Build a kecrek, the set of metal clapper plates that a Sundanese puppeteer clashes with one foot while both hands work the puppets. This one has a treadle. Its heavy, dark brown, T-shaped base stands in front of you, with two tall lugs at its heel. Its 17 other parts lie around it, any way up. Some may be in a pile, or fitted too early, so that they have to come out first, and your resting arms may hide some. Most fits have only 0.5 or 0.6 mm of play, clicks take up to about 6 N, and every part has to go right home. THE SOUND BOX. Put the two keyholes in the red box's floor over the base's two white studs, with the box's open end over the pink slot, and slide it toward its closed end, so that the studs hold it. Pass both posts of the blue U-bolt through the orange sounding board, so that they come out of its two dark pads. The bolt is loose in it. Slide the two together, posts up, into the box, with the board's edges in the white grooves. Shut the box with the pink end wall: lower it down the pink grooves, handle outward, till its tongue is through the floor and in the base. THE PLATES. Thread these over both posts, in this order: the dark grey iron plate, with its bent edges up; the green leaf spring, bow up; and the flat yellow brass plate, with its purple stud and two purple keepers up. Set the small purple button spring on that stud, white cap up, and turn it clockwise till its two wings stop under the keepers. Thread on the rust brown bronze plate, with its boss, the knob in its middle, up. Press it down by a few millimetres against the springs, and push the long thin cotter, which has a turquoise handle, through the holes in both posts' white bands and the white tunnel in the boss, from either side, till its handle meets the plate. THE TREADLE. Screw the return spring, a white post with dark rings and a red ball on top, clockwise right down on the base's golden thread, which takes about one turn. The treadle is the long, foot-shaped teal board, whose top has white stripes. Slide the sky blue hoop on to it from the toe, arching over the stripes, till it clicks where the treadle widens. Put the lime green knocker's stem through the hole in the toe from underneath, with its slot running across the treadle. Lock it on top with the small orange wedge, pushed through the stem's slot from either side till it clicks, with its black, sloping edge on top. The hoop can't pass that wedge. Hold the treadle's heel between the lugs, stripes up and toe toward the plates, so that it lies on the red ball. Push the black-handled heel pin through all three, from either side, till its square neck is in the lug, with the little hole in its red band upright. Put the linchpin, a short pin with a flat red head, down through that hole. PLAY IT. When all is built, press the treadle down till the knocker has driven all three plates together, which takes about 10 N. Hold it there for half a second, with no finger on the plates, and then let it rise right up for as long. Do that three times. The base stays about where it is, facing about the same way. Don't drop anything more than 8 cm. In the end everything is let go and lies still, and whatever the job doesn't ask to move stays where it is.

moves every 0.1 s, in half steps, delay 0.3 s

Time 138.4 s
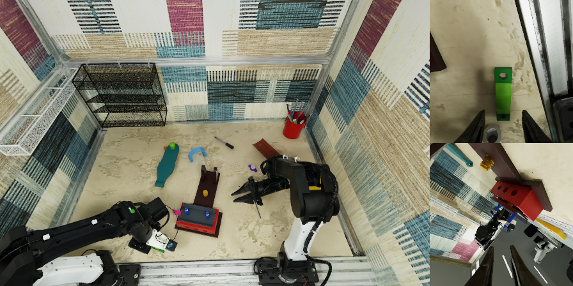C550 R511685337407530477537560429022 L436706305499600496464496407045

L500532500500500503500
L505528504
L508524506
L508522506
L507522504
L507524504
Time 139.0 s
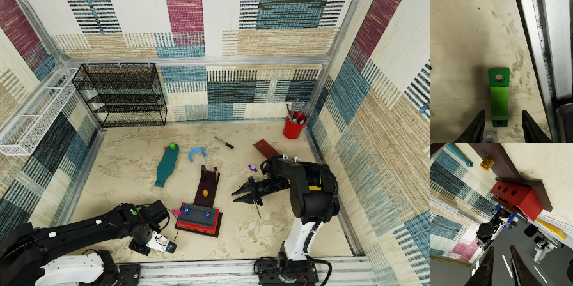C550 R511685337407530477537560429022 L434710305497600495464494407045

L507522504
L507520504
L507512504
L507508504
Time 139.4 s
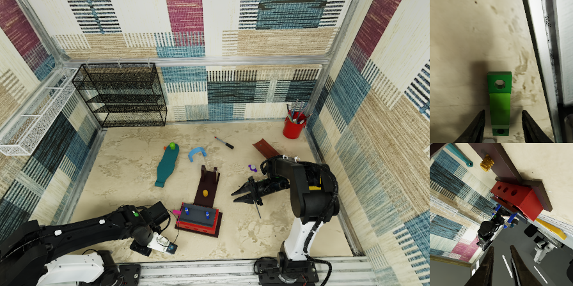C550 R511685337407530477537560429022 L434713305497600495464495407045

L506506502
L504504501
L503504500
L503504500
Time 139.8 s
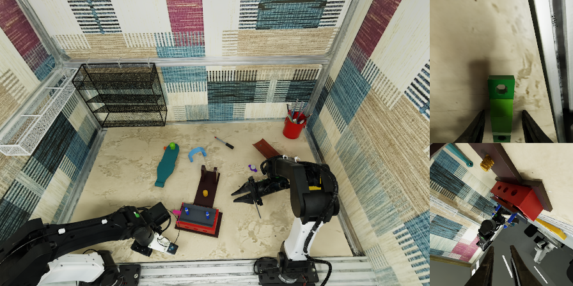C550 R511685337407530477537560429022 L435715305498600496464495407045

L503504500
hold
hold
L502504501
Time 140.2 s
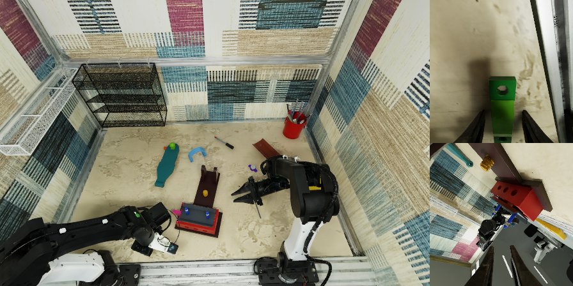C550 R511685337407530477537560429022 L435715305498600496464496407045

L502504501
L500504500
L498504499
L498504499
L498504499498500499460
L500504497498500499460
L499500494498500499478
L499500494498500499478
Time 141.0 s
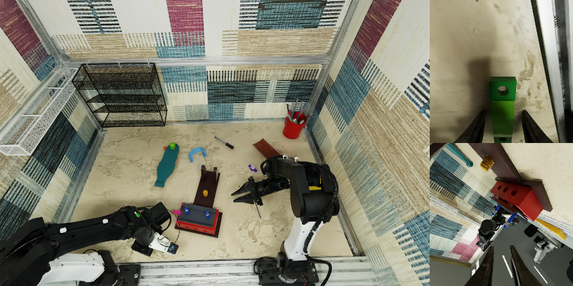C550 R511685337407530477537560429022 L435715305498600496464496407034

L499500494498500499478
L498500496
L498500496
L498500496
L498500496
L498500496
L499500494
L498500496
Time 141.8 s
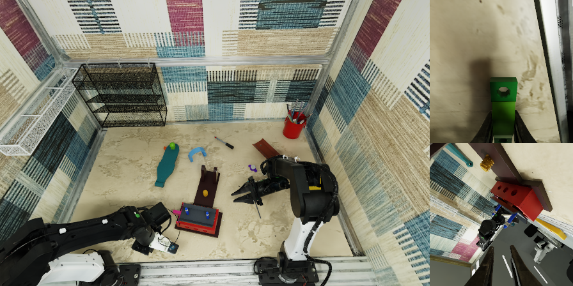C550 R511685337407530477537560429022 L435715306499600497464497407023

L498500496
L498500496
L498500496
L498500496
L498500496
L498500496
L498466496
L499432494
L524392515504500495490
L553368536511498491490
L571372549511494491490
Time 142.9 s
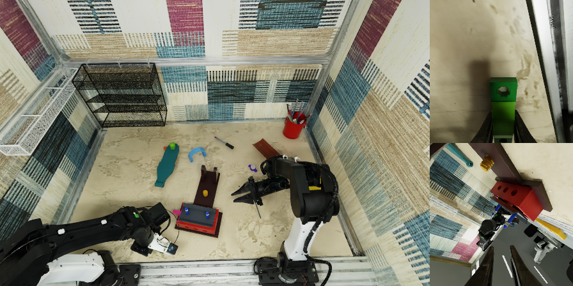C550 R511685337407530477537560429022 L434714304498600495465494407023

L577386548506490492490
L574408551501484498490
L573422553497480503490
L570440556495474509490
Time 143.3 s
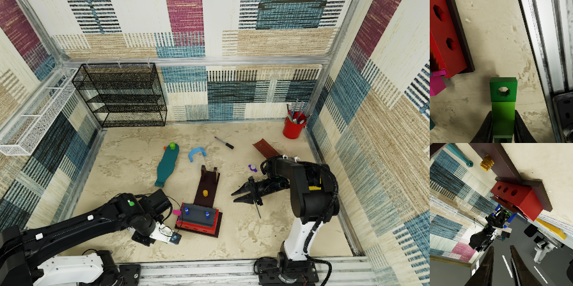C550 R511685337407530477537560429022 L441697309504600498464500407023

L566454558493472512490
L569462552494476510490
L571462543496482507490
L555468530499486504490
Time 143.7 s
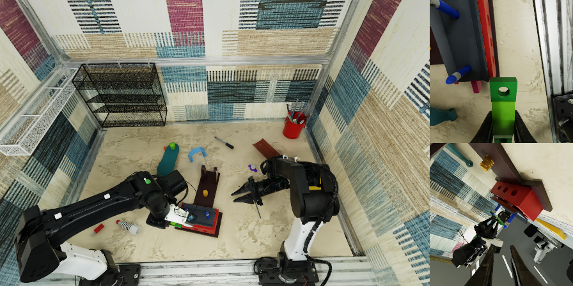C550 R511685337407530477537560429022 L455684318503600496473496404023

L559468520503494500490
L560470516
L566470518507502498490
L554476516507500498490
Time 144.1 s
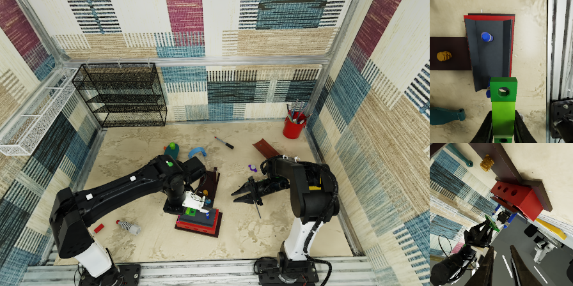C550 R511685337407530477537560429022 L465680325499600492481492402023

L534498513507500498490
L521514509
L519522511
L523526514507498498490
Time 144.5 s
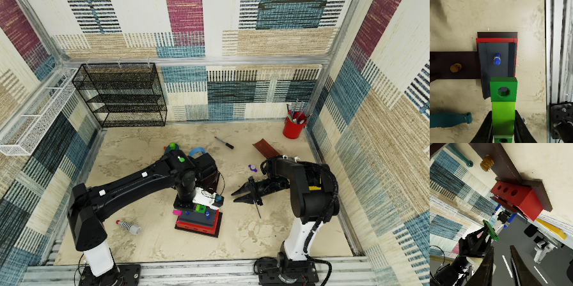C550 R511685337407530477537560429022 L474677326500600492479492403023

L527524515505498497490
L527522515507498495490
L525522513508500496490
L523520514508500496490
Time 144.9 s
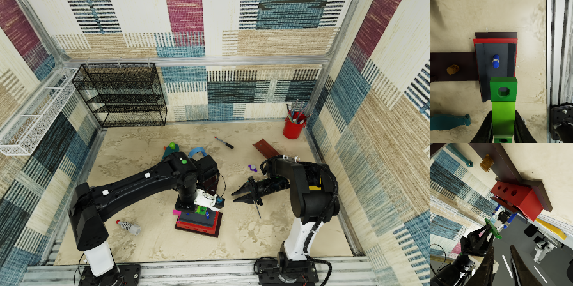C550 R511685337407530477537560429022 L474679326499600491479491403023

L524518515508500496490
L523514516508498496490
L520510514507498498490
L518506513507498498490
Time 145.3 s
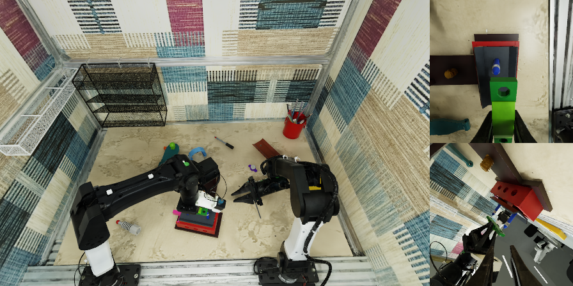C550 R511685337407530477537560429022 L475682326500600491478491403023

L518504513507498498490
L517504511507498498490
L517504511507498498490
L514502512507500498490
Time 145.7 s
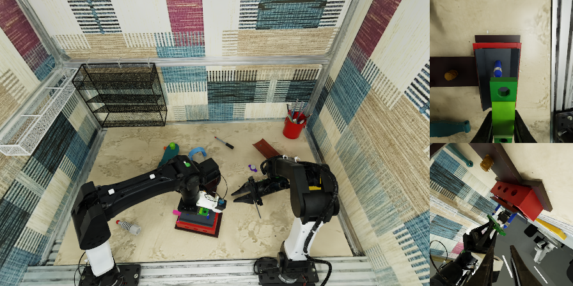C550 R511685337407530477537560429022 L476683326500600491479492403023

L508498512507500498490
L505496512
L504494508
L501494506
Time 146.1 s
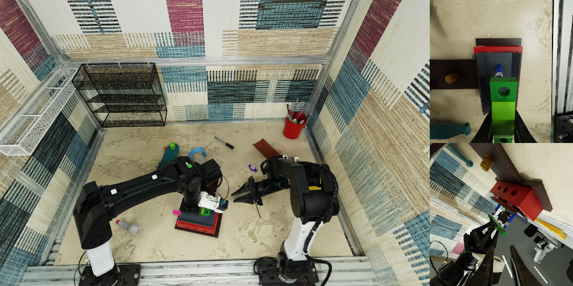C550 R511685337407530477537560429022 L477685327501600492479492403023

L502494504
L502496501
hold
hold
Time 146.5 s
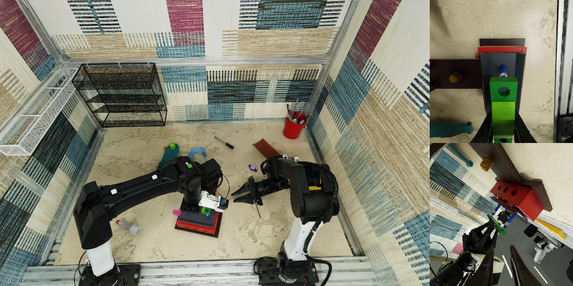C550 R511685337407530477537560429022 L477684328501600494479495402023

hold
L497502497499500507490
L494504498501500514490
L494508498501500514490
L490514497500498513490
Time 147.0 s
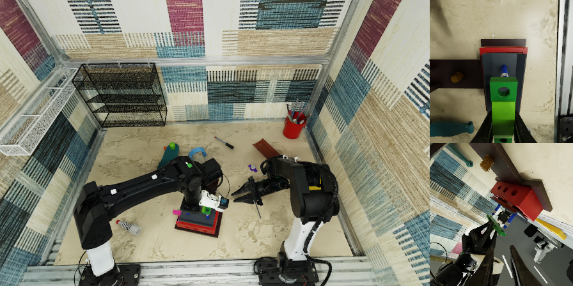C550 R511685337407530477537560429022 L478684328501600495479495402023

L487514497498498509490
L488514498498498506490
L490518497
L490522497
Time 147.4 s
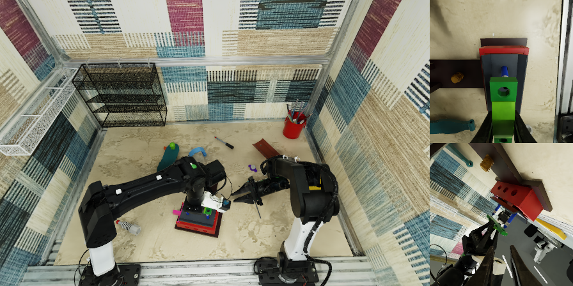C550 R511685337407530477537560429022 L478685328497600496478496402023

L488526498
L488526498
L488522498
L490520497
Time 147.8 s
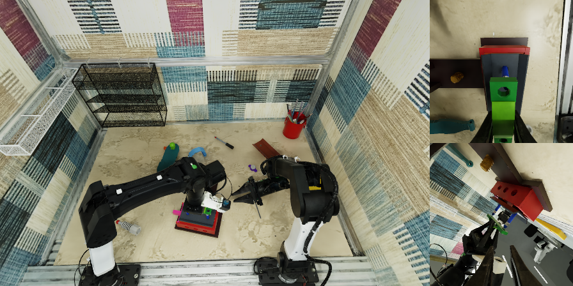C550 R511685337407530477537560429022 L478685328497600496479496402023

L488520495498498506490
L488520495498498506490
L487520497498498506490
L487520497496500505490
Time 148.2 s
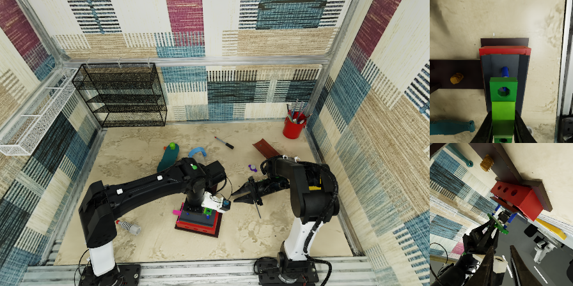C550 R511685337407530477537560429022 L479686328497600497479496402023

L488520495495500506490
L490520494495500506490
L490520494496500507490
L490520494496500507490
L490520494496500507490
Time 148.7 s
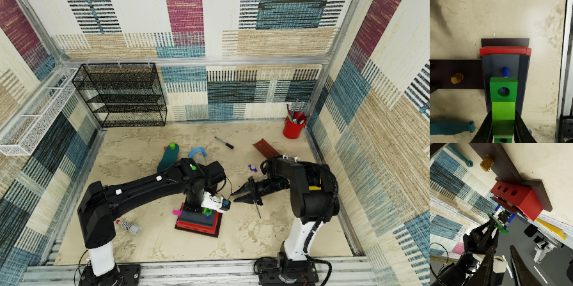C550 R511685337407530477537560429022 L479686328498600497479497402023

L490520494496500507490
L490520494495500506490
L491510495495500503490
L491502495494500501490
L493494496495500496490
L494484498494500492490
L495486496495500493490
L495486496495502493490
L497486495497502495490
L497486495497502495490
L497486495
L497486495
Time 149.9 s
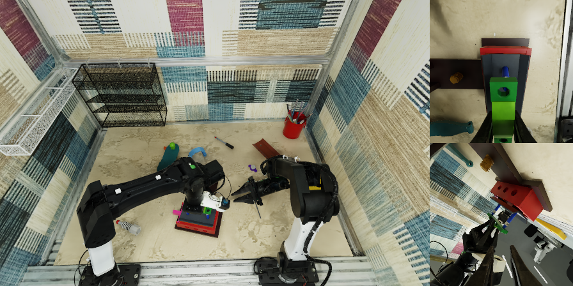C550 R511685337407530477537560429022 L478686328499600496480496402023

L497486495
L498486496
L500488497
L500492497
L500496500
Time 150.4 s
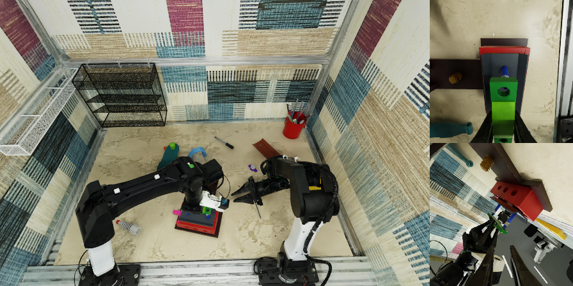C550 R511685337407530477537560429022 L478685328500600494480495402023

hold
hold
hold
L500500500501500508490
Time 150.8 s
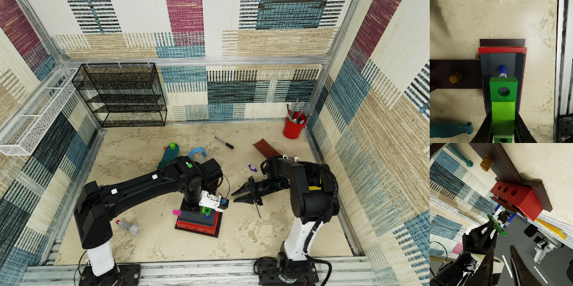C550 R511685337407530477537560429022 L478684328501600494479494402023

L498500499502500517490
L498508499502500517490
L497524503501500514490
L493532499498498514490
L494532501500498513490
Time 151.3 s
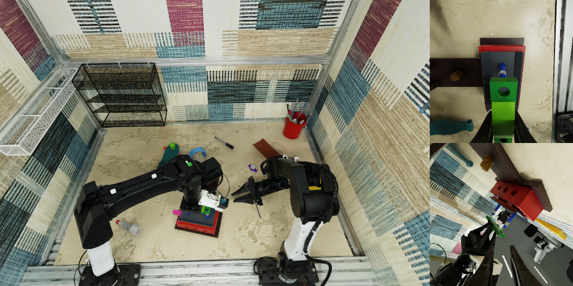C550 R511685337407530477537560429022 L478682328500600494479494402023

L494532498500498513490
L493532496498498512490
L493534499498498512490
L493534505498498512490
L497532503499498510490
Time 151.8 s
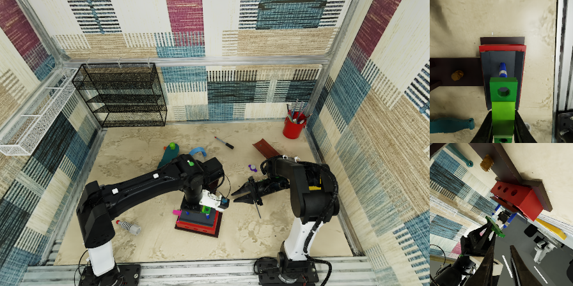C550 R511685337407530477537560429022 L477683328498600494478494403023

L502534501499498510490
L500532500499498510490
L497534503499498510490
L497534503501498508490
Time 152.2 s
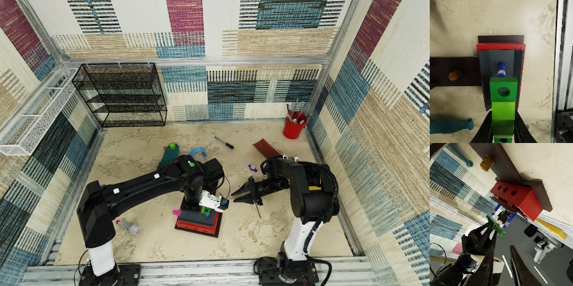C550 R511685337407530477537560429022 L477683328497600494478493403023

L499536504502498507490
L501532506502498507490
L502526507503498505490
L502524507503498505490
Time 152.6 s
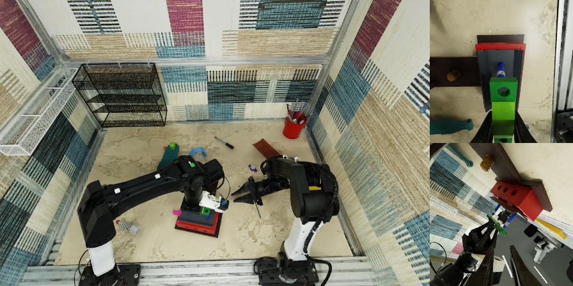C550 R511685337407530477537560429022 L477685327496600493478493403023

L501524506502498507490
L499524504502498507490
L497520503501498506490
L499516502
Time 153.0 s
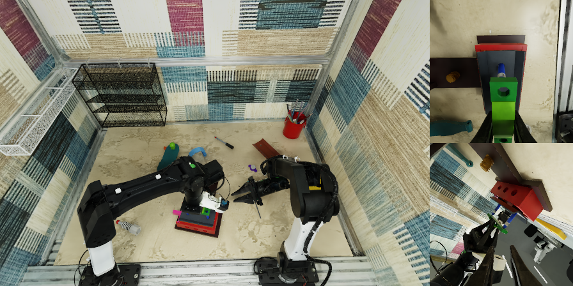C550 R511685337407530477537560429022 L477686328497600494478493403023

L498510499
L498506499
hold
hold
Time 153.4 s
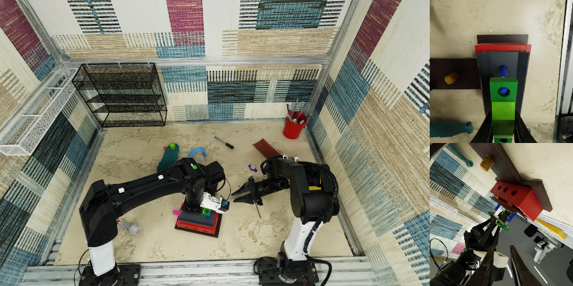C550 R511685337407530477537560429022 L477688328495600494479493402023

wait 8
L498514499
L498528499
L498538499
L502538501
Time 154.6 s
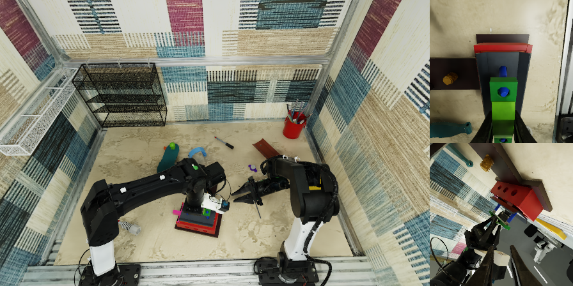C550 R511685337407530477537560429022 L477689328495600494479493402023

L503534503500500497490
L500528503
L503526503
L502524501
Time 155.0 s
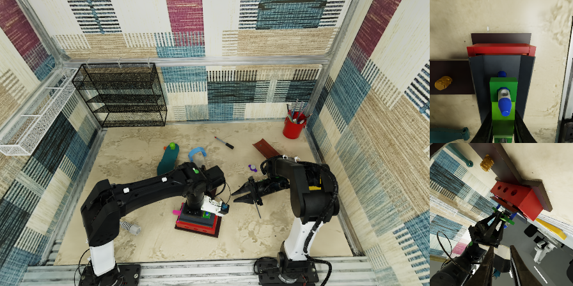C550 R511685337407530477537560429022 L477693327495600494479493402023

L502524501
L502522501500500497490
L502518501
L502512501
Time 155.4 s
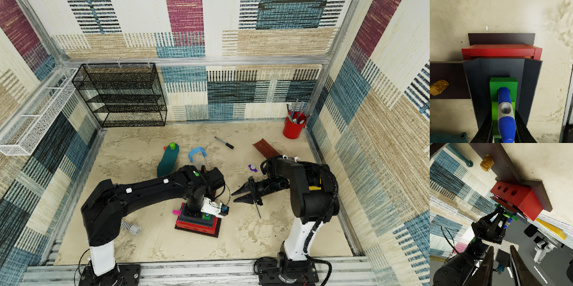C550 R511685337407530477537560429022 L477697328495600494479493402023

L500506500
L501506498
L501506498
L500506500
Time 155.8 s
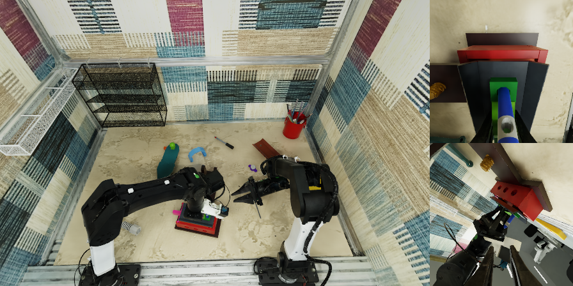C550 R511685337407530477537560429022 L477699328495600495479494402023

L500506500
L501506498
L501504498
L501504498
L501504498
L501504498
L501504498
L501504498
L501504498
L500498500
L498492499
L498492499
L498492499
L498492499
L498492499
L498492499
L498492499
L498492499
L498492499
L498492499
L498492499
L498494499
L498494499
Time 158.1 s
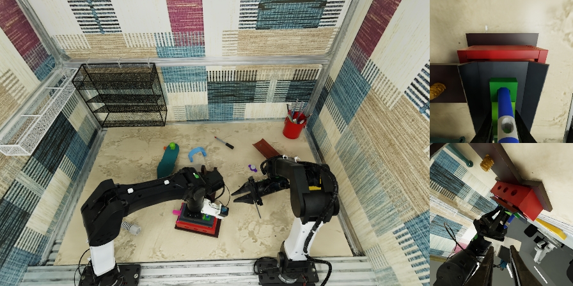C550 R511685337407530477537560429022 L477699328496600495479494402023

L498494499
L498494499
L498494499
L498496499
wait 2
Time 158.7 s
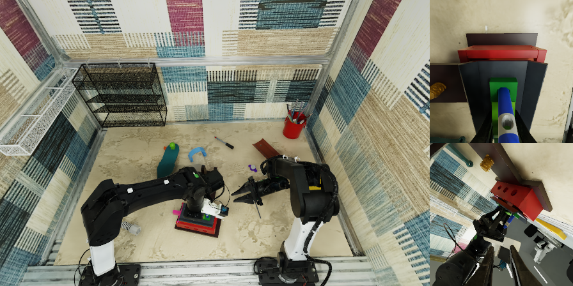C550 R511685337407530477537560429022 L477699328496600494479494402023

L498498499500500500514
L498498499500500500508
L498498499500500500507
L509500508
L512502507
L512504507
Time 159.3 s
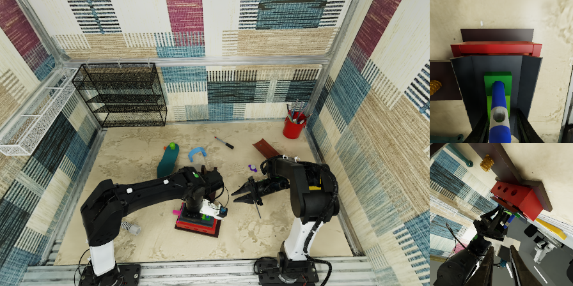C550 R511685337407530477537560429022 L475698327494600493479492403032

L511504509
L512504507
L510502506
L506502505
L503502503
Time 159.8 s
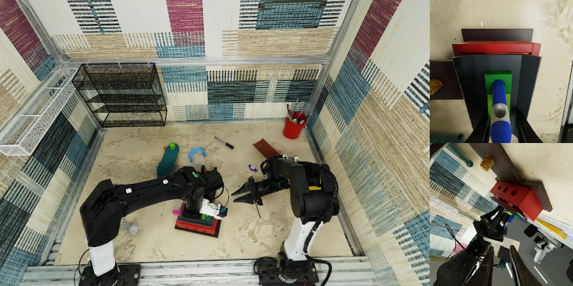C550 R511685337407530477537560429022 L476698327495600493479492403031

hold
hold
hold
hold
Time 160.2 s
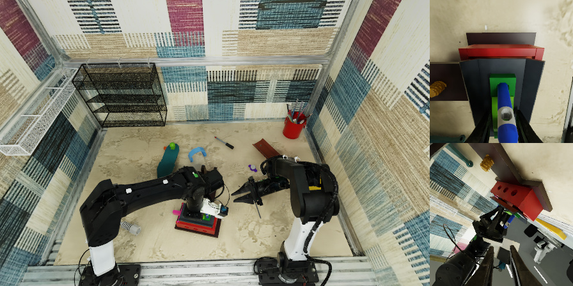C550 R511685337407530477537560429022 L477698327496600494479494402031

R511506491513498490500 L498502499499500502508
R520510483525498479500 L498502499499500502508
R529514480537498468500 L501484498499500502505
R536516485542500462500 L503466497
R540524499542506459500 L501450496
R545532506540510458500 L498444493499500502500
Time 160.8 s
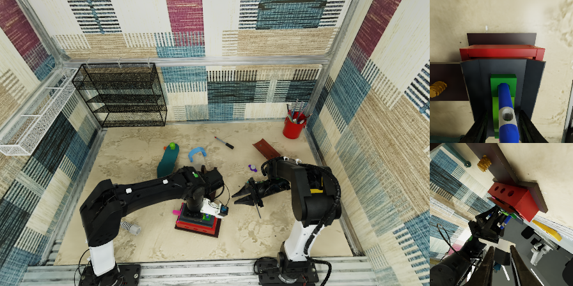C550 R512686335409535478541562433022 L477698327496600494479494402039

R547532513540514458540 L491462489
R549530523540516458540 L489476488
R550528531540518458540 L489488488
R552528538540520458532 L493488489
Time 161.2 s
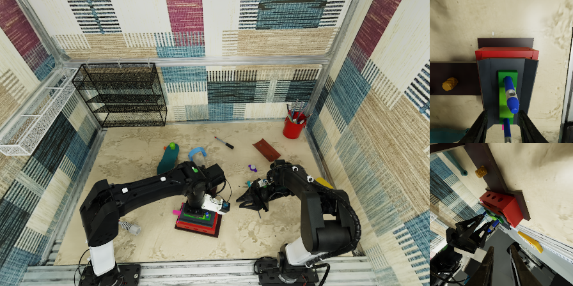C550 R516688332417554488552567447031 L478691329498600495479495402039

R554528542540524458522 L496490492
R555524546540526458507 L498488493
R559522554540530458500 L498490496
R559518560540532458500 L500490497
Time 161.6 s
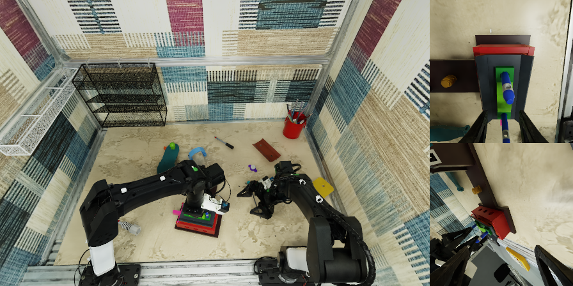C550 R523691334428570505561566456089 L477690328496600494479493402039

R561516567539534457500 L501494498
R563514571539536457500
R562514575537536455500
R562516578536536454500
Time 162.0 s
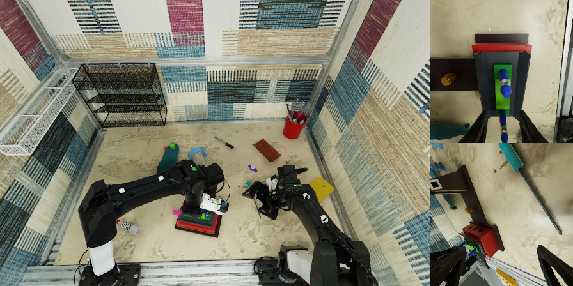C550 R530695338445580524569560459092 L477689328496600494479493402039

R564516579534538453500
R566518581533538452500
R573518571531540450500
R580512567533542452500
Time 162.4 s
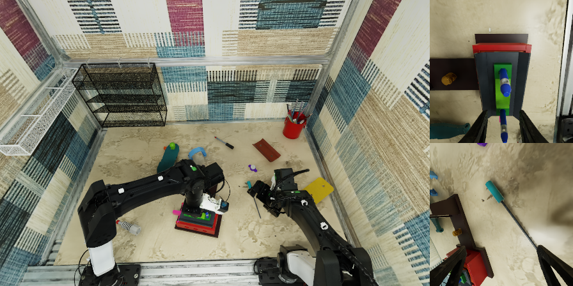C550 R537700344466586539576549457092 L477689328496600494479493402039

R589502556534542450500
R594494550535542451500
R600488539533542452500
R605484530533542452500
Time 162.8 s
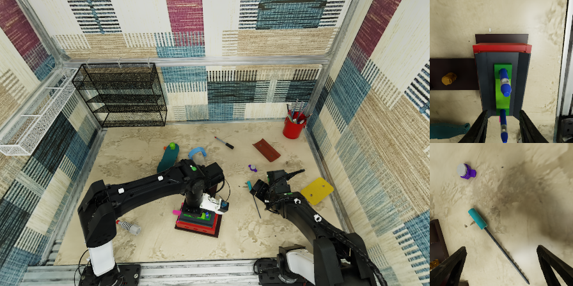C550 R546706350492587548580534450092 L477689328496600494479493402039

R607478519531542450500
R610476508529544449500
R613470498527544449500
R614468491525544448500
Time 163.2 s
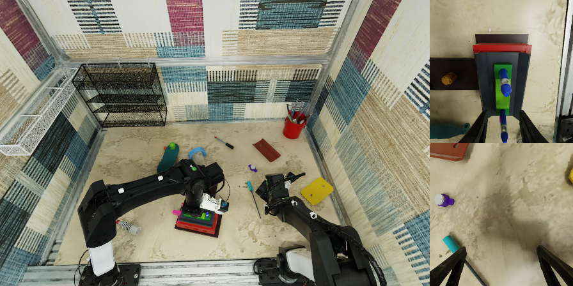C550 R558709352519582554578521441092 L477689328496600494480493402039

R615466487522544448500
R612466484521542450500
R587464492520534460500
R576468503518528466500
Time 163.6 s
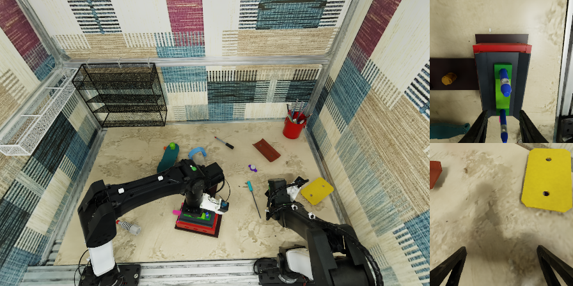C550 R572709350545571553570508429092 L477689328496600494480493402039

R568472512517524473500
R568478512516522474500
R554476511517518480500
R543474517518512484500
